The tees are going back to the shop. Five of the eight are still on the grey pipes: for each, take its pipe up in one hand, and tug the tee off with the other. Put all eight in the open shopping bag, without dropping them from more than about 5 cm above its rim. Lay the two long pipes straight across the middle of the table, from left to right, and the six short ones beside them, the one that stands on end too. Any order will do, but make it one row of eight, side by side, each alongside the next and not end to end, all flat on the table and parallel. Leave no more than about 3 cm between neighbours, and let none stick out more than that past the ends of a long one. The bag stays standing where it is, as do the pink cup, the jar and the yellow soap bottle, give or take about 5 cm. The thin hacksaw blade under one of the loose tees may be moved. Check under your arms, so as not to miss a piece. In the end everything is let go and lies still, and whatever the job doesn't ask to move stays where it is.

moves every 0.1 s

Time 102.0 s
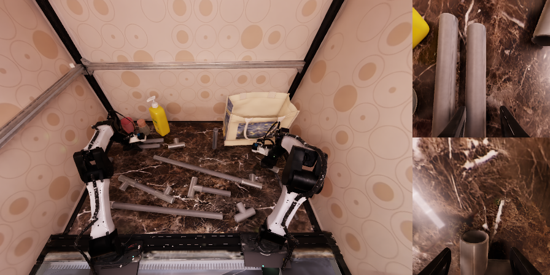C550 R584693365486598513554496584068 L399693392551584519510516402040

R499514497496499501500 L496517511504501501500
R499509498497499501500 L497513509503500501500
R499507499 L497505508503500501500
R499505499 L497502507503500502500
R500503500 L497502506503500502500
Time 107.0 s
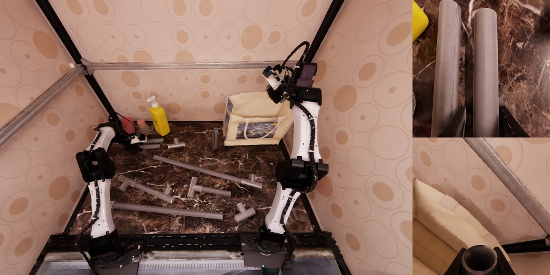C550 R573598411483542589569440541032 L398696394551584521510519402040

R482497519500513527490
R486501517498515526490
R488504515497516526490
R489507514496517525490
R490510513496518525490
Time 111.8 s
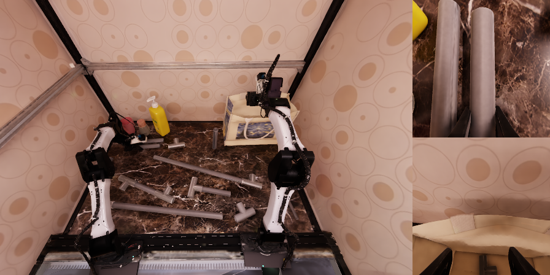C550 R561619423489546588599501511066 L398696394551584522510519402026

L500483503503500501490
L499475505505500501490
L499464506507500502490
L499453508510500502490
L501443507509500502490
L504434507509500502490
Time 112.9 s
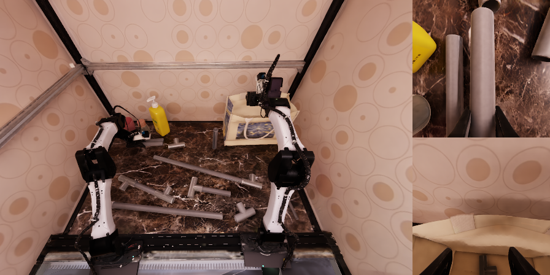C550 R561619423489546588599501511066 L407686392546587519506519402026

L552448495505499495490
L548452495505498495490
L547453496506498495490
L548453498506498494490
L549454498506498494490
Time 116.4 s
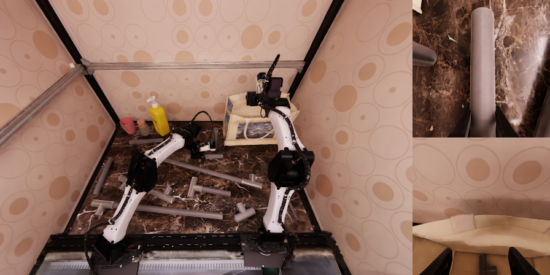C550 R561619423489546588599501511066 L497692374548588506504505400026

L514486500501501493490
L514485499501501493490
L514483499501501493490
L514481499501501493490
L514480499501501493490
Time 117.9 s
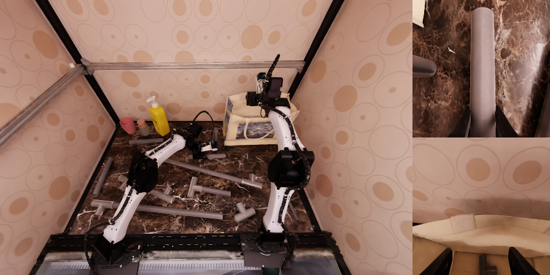C550 R561619423489546588599501511066 L501691374553585506503505400026

L500491502
L499497501
L498502500
L498505498
L498505499
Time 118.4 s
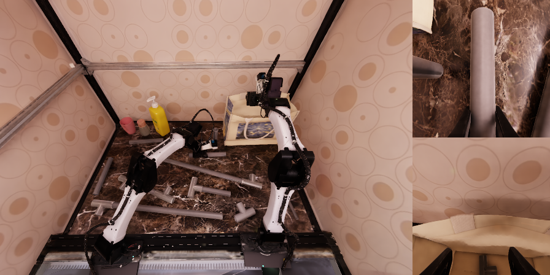C550 R561619423489546588599501511066 L501688374553584507503506400026

L498504500
L499504500
L499504500
L499504500
L499504500
L499504500
R501494492499498498500 L500509500
R501487483499496497500 L500515500498500502490
R501482470498493494500 L500520499498500503490
R500474459498490492500 L499524499497500503490
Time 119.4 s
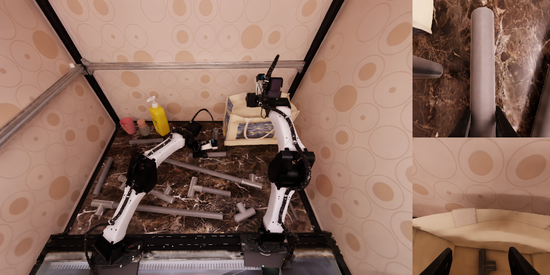C550 R561620420488550586599499514066 L501688374553584507503506400026

R501469450499487491500 L499527498496500504490
R502471447499486490500 L498530498496500504490
R501481448497485490500 L498529498496500504490
R499489450495485491500 L498526497496500504490
R498497450494484491500 L498524497497500503490
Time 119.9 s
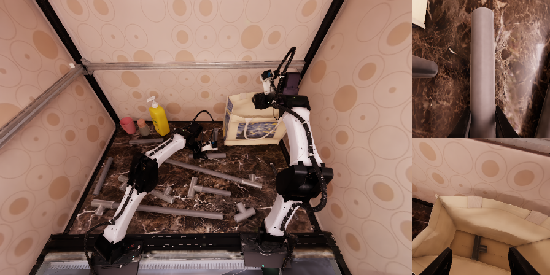C550 R563608403482551584595488528066 L501691374552585505503504400026

R497500449493484492500 L498523498497500503490
R497504447494484492500 L498521498497500503514
R496506446495484492500 L498521498497500503511
R496512446495483493500 L498521498497500503510
R495515449495483493500 L498521498497500503500
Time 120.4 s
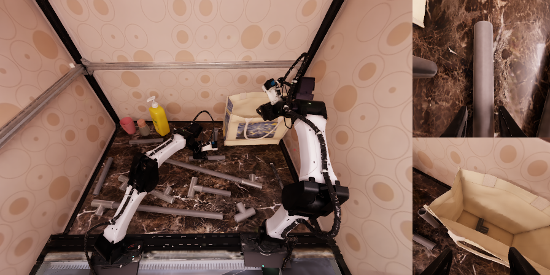C550 R564609385474558577588480544066 L501692374552585505503504400037

R495519452495483494500 L498520498497500503500
R494523453494483494500 L498514498
R494525453494482495500 L499501500501500501500
R495525454494482496500 L501489502
R494527454494482497500 L502480503504500498500
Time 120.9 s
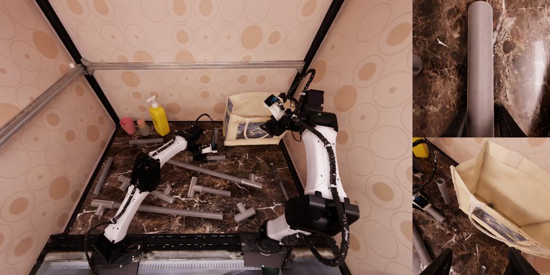C550 R565617370467566568577477559066 L500697373550586503503501400037

R493528455494482498500 L502472504505500497500
R491529455494482498500 L503463504507500496500
R491529455494482499500 L504451506509500495500
R491530456494482500500 L503444503509502496500
R491531456493482501500 L502442501508503497500
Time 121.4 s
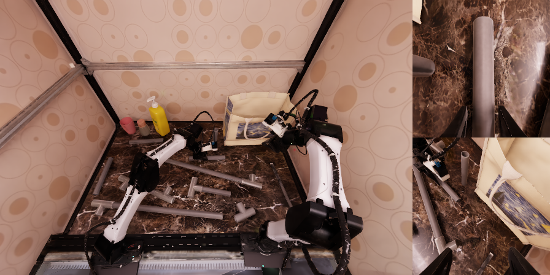C550 R566629356460573556564479574066 L501691374551586505503504400037

R491531457493482502500 L497452487507508501518
R490531456493482503500 L492463473506512505518
R489531456493483504500 L488474461504515508515
R489530456493483505500 L487481457504517509506
R488530456493483506500 L486486459504519509500
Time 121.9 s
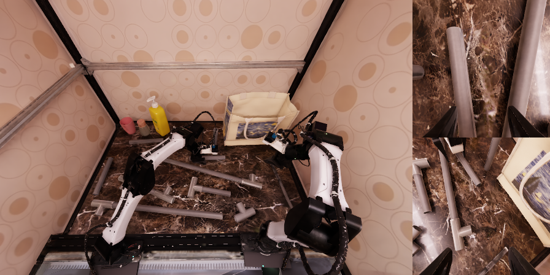C550 R567640344453577543551485584066 L499685365546589501490506401059

R488530457493484507500 L484489460504519509500
R488520466494488507500 L488487473504514506500
R487517469495489507500 L492485485504509503500
R488515472495490507500 L496482495504504500500
R488519470493491509500 L496483498504502499500
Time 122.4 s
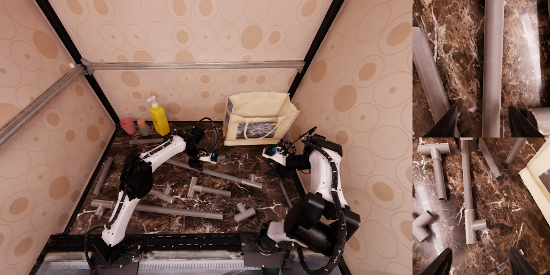C550 R567650335448579532539489592066 L496686356539592495473506404059

R489513475494494508500 L497482498503501499500
R489511477494495508500 L497482499503501498500
R489511479494495508500 L499483500503500498500
R489511479493496509500 L499488499
R489511479493496509500 L499497499
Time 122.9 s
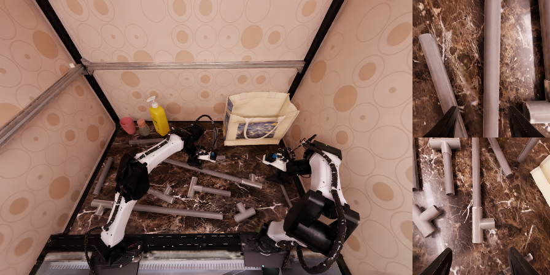C550 R567654330445579527533491594066 L496681356540592498472510404059

R489509480493497509500 L499504499
R489509480492497508500 L499506499
R489508480492498508500 L500504500
R489508480492498508500 L499504500
R489506481492499508500 L500504500
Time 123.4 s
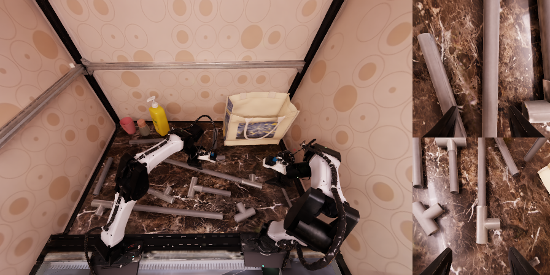C550 R567657328442578524529493595066 L495681355540592497472509404059

R490504483492499508500 L500504500
R490503485493499507500 L500504500
R490502485493500507500 L500504500
R489502485493500507500 L500503500
R489502485493500507500 L500503500
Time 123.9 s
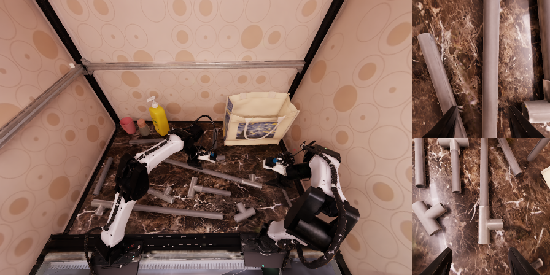C550 R567658327441578522529494596066 L495681355540592497472509404059

R490500487493500506500 L500503500
R493498491495500505500 L500503500
R495498495497500504500 L500503500
R497499498 L500503500
L500503500
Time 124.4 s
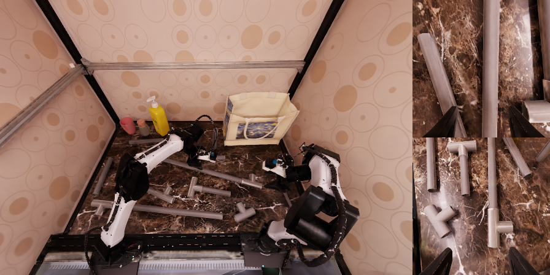C550 R565658323438576517528501596066 L495681355540592497472509404059

L500503500
L500503500
hold
hold
hold
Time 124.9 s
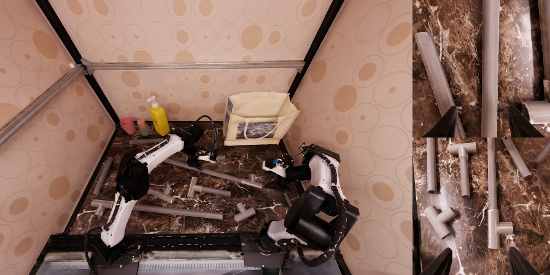C550 R565658324437576518528502596066 L495682355540592497472509404059

hold
L500508500499500501500
L500517499497500502500
L499527498495500504500
L499533497494500504500
L499528497495500504500
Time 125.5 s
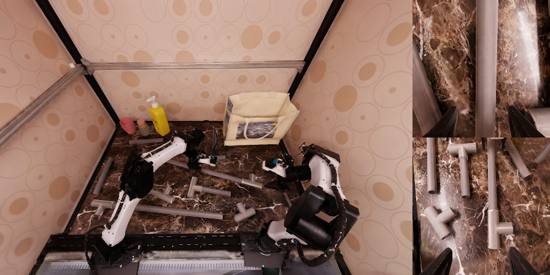C550 R565658324437575518529502596066 L495691354535593491472501404059

L500521499497500502500
L500512500498500501500
L501508501
L501505501
L502504501500501500500
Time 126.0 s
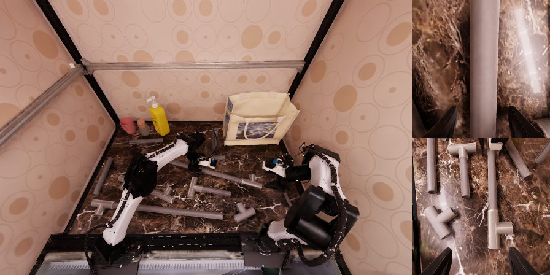C550 R565658324437575518529502596066 L494697353533594488472498404059

L501503500
L501503500
L501500501500501500460
L501500501500501500460
L501500500500501500460
